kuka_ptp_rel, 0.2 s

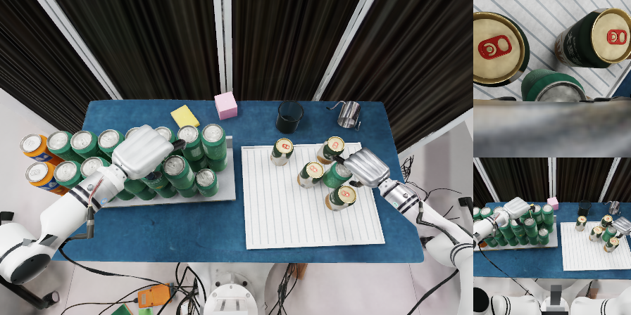R joints 36 -75 -7 -46 -105 69 24, 462 -351 107, 7 33 -94, 72 64 27, 85, tips -28 78 137, -35 147 143, -42 84 99, -60 84 95, -65 80 62. L joints -58 -33 -9 -124 63 42 19, 415 148 300, 5 -33 -94, 70 -66 27, 76, tips 19 80 136, 31 144 144, 34 83 89, 46 79 72, 62 74 65. Camera 198 -12 861, 38 0 -93, 1 -100 0

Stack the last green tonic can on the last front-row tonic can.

R: PTP_REL {A1 -0.03, A2 -0.07, A3 -0.02, A4 0.11, A5 -0.02, A6 0.04, A7 0.04}
R: GRIP(92.4)
L: PTP_REL {A1 -0.17, A2 0.79, A3 -0.25, A4 -0.13, A5 0.10, A6 -0.45, A7 -0.65}
L: GRIP(83.4)
